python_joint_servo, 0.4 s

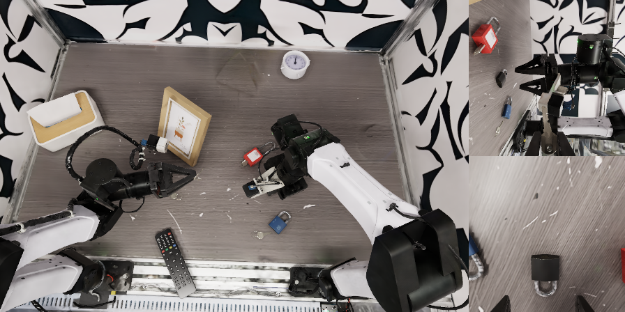R joints 23 94 62 -59 -10 -93, 245 -165 63, -7 16 -98, 89 45 1, 54. L joints -24 83 16 60 50 -81, 236 55 151, 24 -96 -10, -1 -11 99, 15. Camera 66 -47 777, 34 0 -94, 3 -100 1
right.servo_j([0.407, 1.644, 1.088, -1.025, -0.182, -1.624])
right.gripper.move(0.054)
left.servo_j([-0.413, 1.450, 0.283, 1.045, 0.881, -1.414])
left.gripper.move(0.015)

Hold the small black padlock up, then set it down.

right.gripper.move(0.055)
left.servo_j([-0.373, 1.412, 0.273, 1.245, 0.951, -1.592])
left.gripper.move(0.000)
